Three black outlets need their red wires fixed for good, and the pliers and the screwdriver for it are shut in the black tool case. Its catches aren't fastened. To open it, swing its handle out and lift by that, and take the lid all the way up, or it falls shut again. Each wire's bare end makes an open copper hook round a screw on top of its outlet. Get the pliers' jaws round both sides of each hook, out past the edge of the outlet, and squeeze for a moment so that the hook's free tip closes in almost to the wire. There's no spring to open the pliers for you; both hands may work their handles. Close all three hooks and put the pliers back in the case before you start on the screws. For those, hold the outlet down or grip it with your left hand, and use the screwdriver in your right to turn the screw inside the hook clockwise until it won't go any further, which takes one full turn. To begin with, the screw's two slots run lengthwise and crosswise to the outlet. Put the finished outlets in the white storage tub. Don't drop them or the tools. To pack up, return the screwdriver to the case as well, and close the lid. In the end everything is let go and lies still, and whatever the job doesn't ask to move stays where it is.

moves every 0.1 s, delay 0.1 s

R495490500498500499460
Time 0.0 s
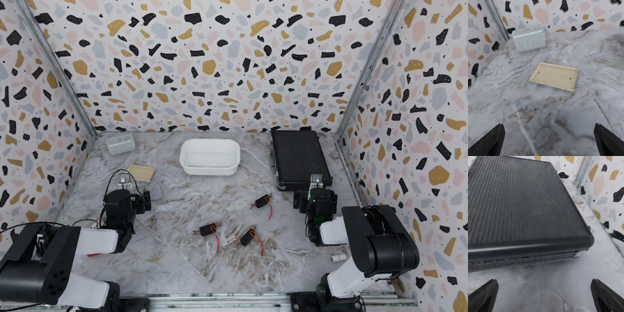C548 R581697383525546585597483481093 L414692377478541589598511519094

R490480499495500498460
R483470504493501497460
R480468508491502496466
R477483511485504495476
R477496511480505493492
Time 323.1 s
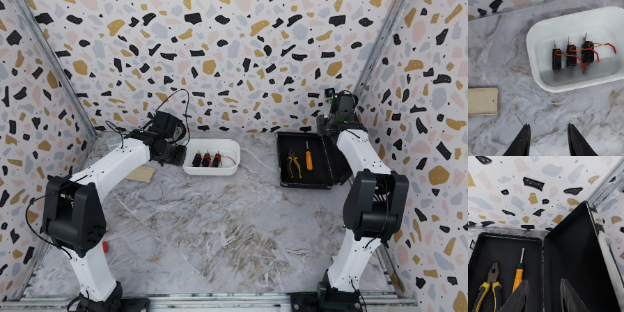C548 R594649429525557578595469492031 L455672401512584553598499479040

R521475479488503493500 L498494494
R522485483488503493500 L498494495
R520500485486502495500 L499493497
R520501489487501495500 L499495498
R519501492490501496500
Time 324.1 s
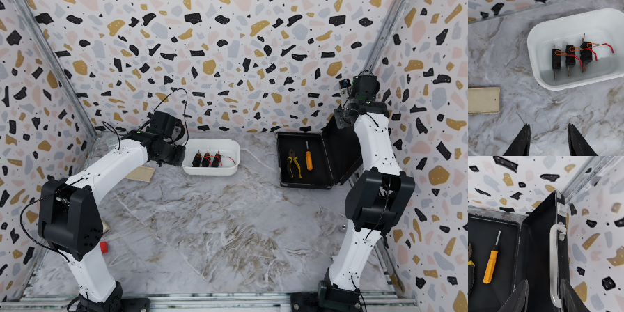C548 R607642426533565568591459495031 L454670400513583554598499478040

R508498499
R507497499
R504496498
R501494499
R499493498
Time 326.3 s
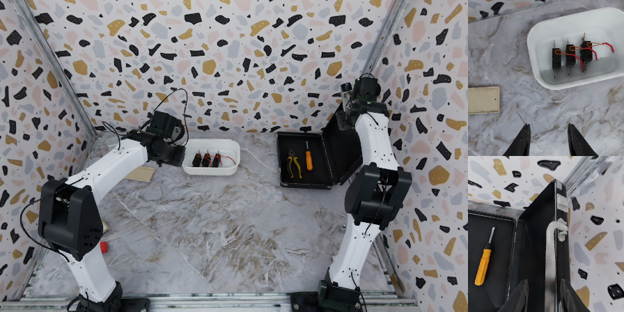C548 R611648429534568565591459496031 L454670400513583554598499478040

R505498511504500499500
R505500512504500499500
R505502512503500499500
R505502511503500499500
R504499509503500499500
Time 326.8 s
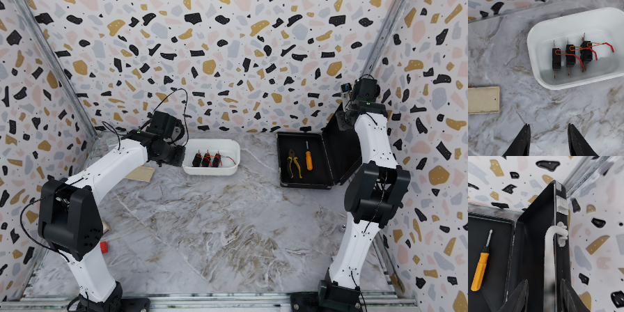C548 R612650431534568565591459496031 L454670400513583554598499478040

R503497507503500499500
R503495506503500499500
R502495506503500499500
R502496506
R502497505
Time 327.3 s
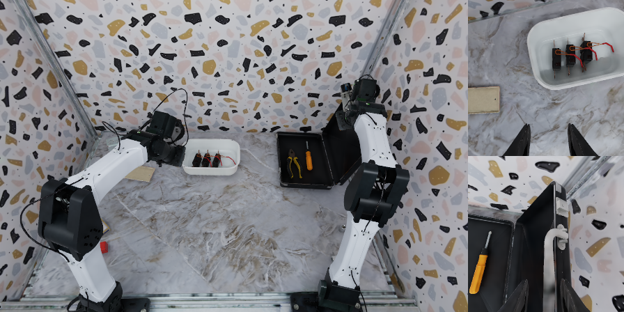C548 R613649432534567566591459495031 L454670400513583554598499478040

R502499503
hold
hold
hold
hold
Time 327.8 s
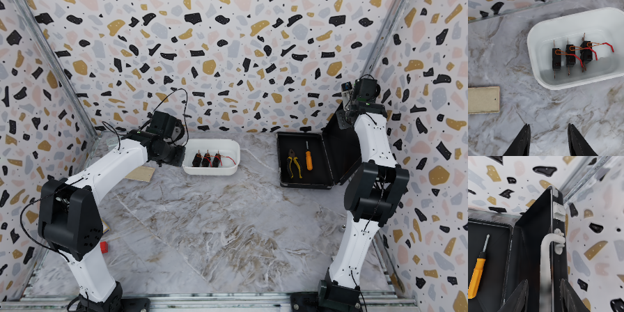C548 R613649433534566567591458495031 L454670400513583554598499478040

hold
R499500499500500500495
R500500499500500500495
R499500499500500500492
R499500499500500500492
R499501499499500500492
R499501499499500500492
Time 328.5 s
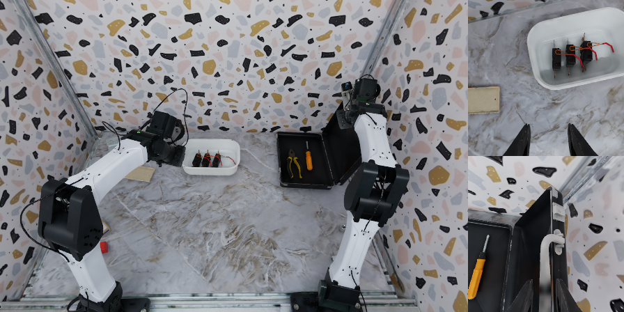C548 R613649433534565567591458494019 L454670400513583554598499478040

R499501499499500500492
R500501499499500500493
R499501499499500500494
R500501499499500500495
R500500499499500500495
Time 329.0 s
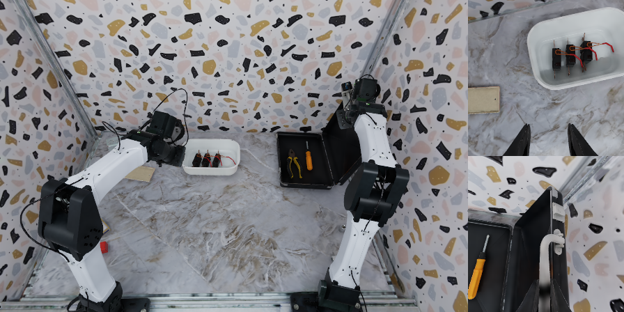C548 R613649433534565567591458494009 L454670400513583554598499478040

R500500499500500500495
R500500499500500500495
R500501499500500500506
hold
hold
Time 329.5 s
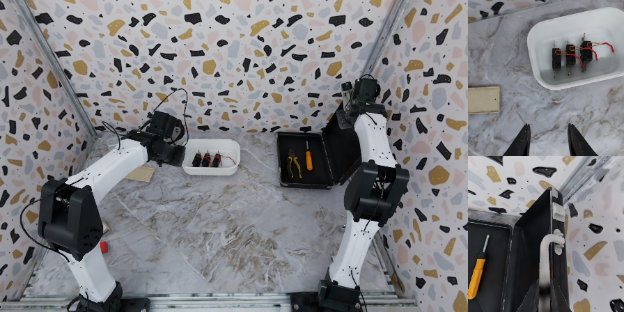C548 R613649433534565567591458495009 L454670400513583554598499478040

hold
R494500499499501500500
R489499498499503499500
R480497498499504499500
R471496498500504499500
R461496499500504500500
R455497499501503501500
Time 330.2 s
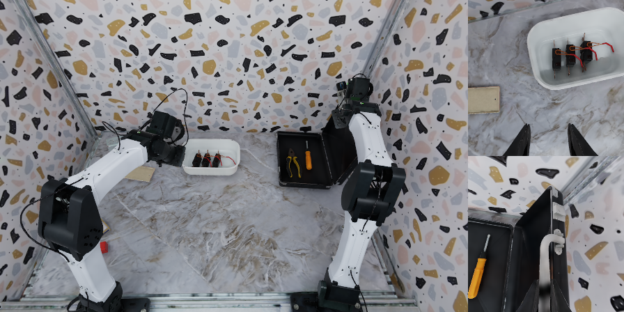C548 R607648434538565566589454493009 L454670400513583554598499478040

R452500499502503501500
R453502500502503502500
R455506500502503502500
R457508500502503502500
R459511501503502501500
